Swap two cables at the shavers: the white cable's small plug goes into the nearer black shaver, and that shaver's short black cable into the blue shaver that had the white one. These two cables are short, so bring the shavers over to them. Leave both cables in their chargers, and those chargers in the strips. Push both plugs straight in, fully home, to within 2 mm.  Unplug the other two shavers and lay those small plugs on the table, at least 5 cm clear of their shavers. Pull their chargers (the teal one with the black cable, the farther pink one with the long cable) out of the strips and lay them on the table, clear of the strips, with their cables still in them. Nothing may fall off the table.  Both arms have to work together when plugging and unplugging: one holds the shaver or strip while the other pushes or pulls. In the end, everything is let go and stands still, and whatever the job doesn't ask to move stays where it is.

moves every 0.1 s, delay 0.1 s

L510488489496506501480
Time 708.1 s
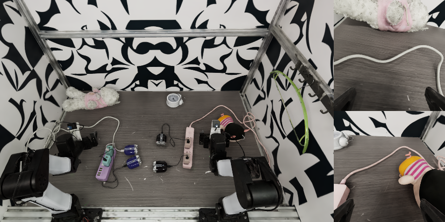C551 R561703381515540590599489488097 L395710380498546589598483510097

L520475478492513502480
L528462470489518504488
L533460466487522505500
L538471464482524505500
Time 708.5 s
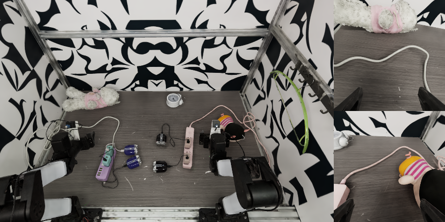C551 R561703381515540590599489488097 L399697374505548588599487501077

L542481459479525505500
L545487456479526506500
L545486456482526507500
L545486459486526507500
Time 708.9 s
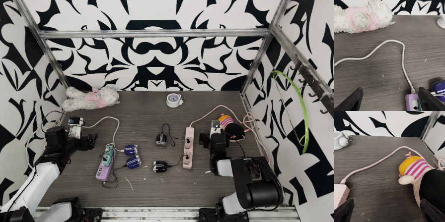C551 R561703381515540590599489488097 L411688364521561576598493480077

L544486463489525507500
L534490471492519505500
L534490475495519505500
L535489477498519505500
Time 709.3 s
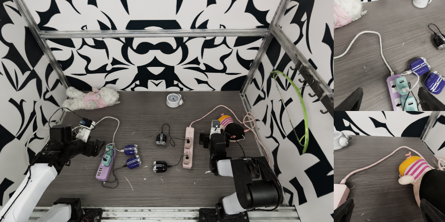C551 R561703381515540590599489488097 L423686355532570564591495460077

L530487482500517504500
L531484483503517504500
L532484484504517505500
L529485487504515504500
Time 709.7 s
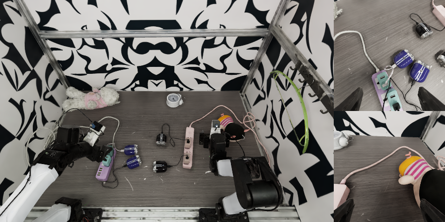C551 R561703381515540590599489488097 L434685349541572555582497443077

L531484487505516504500
L532483487505517504500
L528484489505515503500
L531486489505516503500
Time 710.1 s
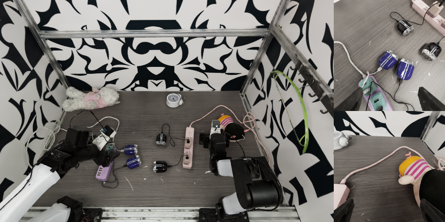C551 R561703381515540590599489488097 L445683344548573549570502428077

L533488489505517503500
L530489491505515503500
L533490492506516501500
L536491494508516500500
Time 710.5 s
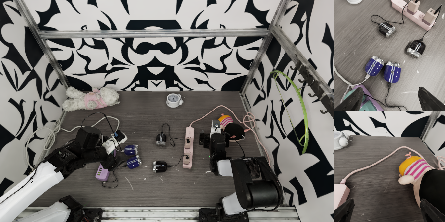C551 R561703381515540590599489488097 L454683340552574542558505419077

L533490496508515498500
L536493500510516496500
L539495502511517494500
L537497501509515494500
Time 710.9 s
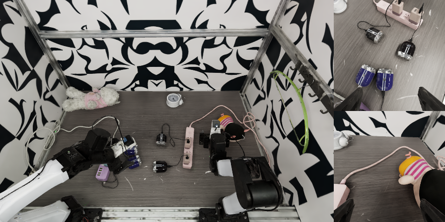C551 R561703381515540590599489488097 L463684338558572537545509411077

L540505499509517493500
L541508500509518491500
L538507500508517491500
L540507501509518489500
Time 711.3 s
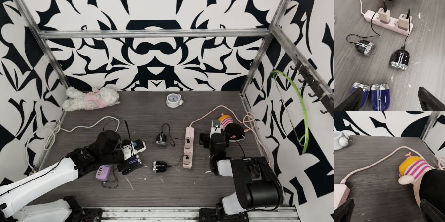C551 R561703381515540590599489488097 L473691338565570530532512406077

L543505502510519487500
L540504501509518487500
L538509500507517489500
L535508499506516489500
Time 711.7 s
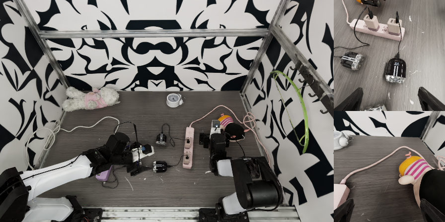C551 R561703381515540590599489488097 L483697339573564523519513403077

L533509499505515490500
L525505497505512492500
L518503497503509494500
L513502496502507496500
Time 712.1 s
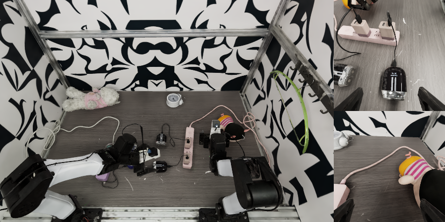C551 R561703381515540590599489488097 L489703339577561518511514402077

L509506496500506498500
L507507496499505499500
L507506496499505499500
L507504496499504499500
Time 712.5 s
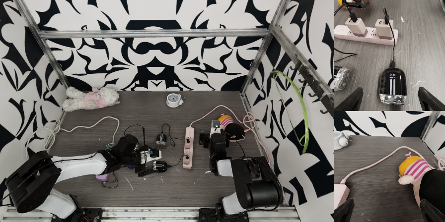C551 R561703381515540590599489488097 L490706339577562515510512401077

L507504497499504499500
L507503497499504498500
L507502497500504498500
L507498498500504498500
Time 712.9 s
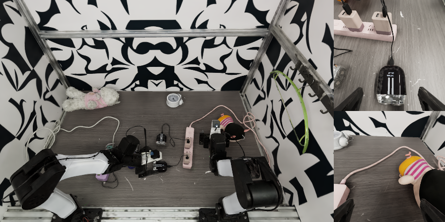C551 R561703381515540590599489488097 L490710339575564514509510401077

L507496498501504497500
L507495498501504497500
L507495498501504497500
L507495498501504497500
L507495498501504497500
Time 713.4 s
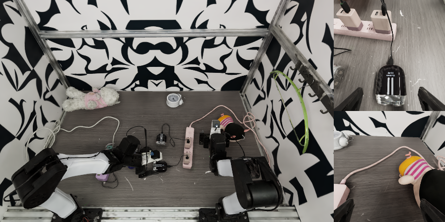C551 R561703381515540590599489488097 L490710338576564513508510401077

L506494499501503497500
L505494500501502498500
L504495501
L503496501
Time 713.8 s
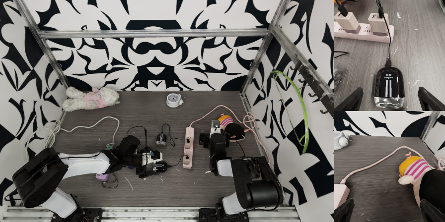C551 R561703381515540590599489488097 L491709338577563511506510401077

L502498500
hold
hold
hold
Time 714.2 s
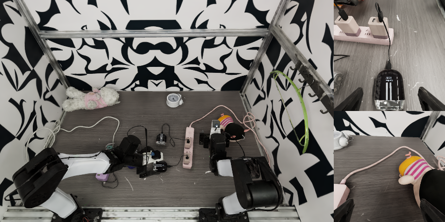C551 R561703381515540590599489488097 L492708338577562511505511401077

hold
L501503505498499501500
L502506508497498503500
L501515507495498505500
L498523503493498507500
L494526499493498507500
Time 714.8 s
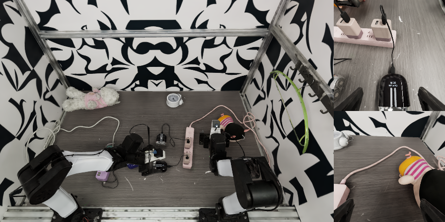C551 R561703381515540590599489488097 L494710340577563510505510401077

L493525498493498507500
L493521499494498506500
L494518500495498505500
L495516500495498505500
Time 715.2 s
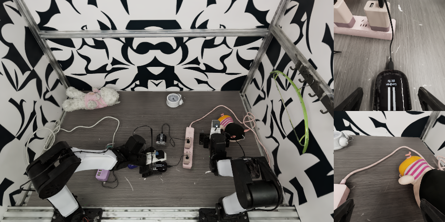C551 R561703381515540590599489488097 L493716340574567507505505400077

L495512499496498504500
L495511500496498504500
L494513500496498504500
L494515500496498504500
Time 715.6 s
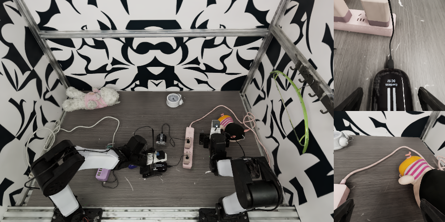C551 R561703381515540590599489488097 L494718340573569506505504400077

L494514499496498504500
L494510499497498503500
L495506500497498503500
L495505500498498502500
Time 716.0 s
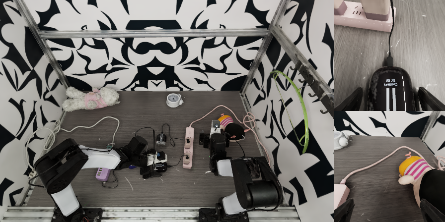C551 R561703381515540590599489488097 L493720339571570505505502400077

L495505500498498502500
L494506500498498503500
L495506499497498503500
L495505498498498502500
L496504499
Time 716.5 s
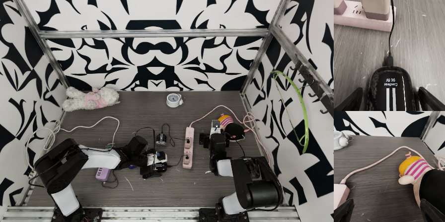C551 R561703381515540590599489488097 L493721339571571505505501400077

L497503500
L497502499
L498502499
L498502499
